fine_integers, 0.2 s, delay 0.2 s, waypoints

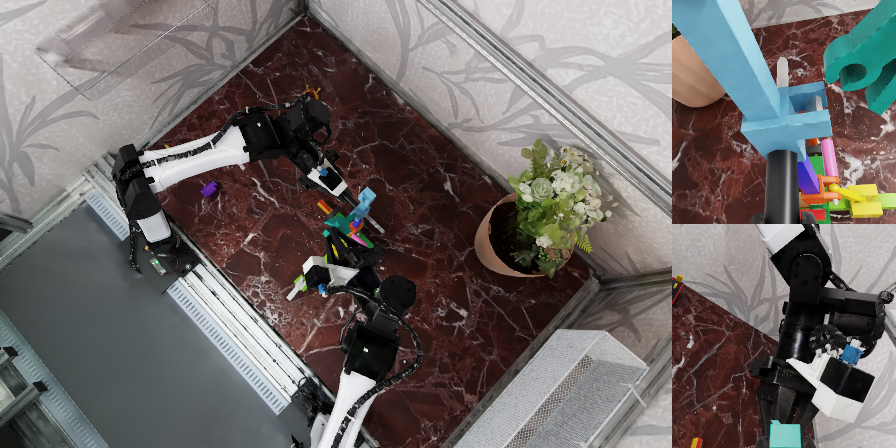R 281 -40 365, 21 96 -18, 75 -4 66, 12. L 377 26 250, 10 -87 -49, -98 -2 -18, 15. Camera 179 -152 1166, 15 15 -98, 71 -70 0
28117,-3964,36485,-10838,-18615,-17010,1236,37676,2603,24981,15512,-16897,10927,1535

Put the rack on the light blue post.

28526,-3808,35740,-10950,-18578,-16910,0,37722,2631,24958,15568,-16870,10964,0
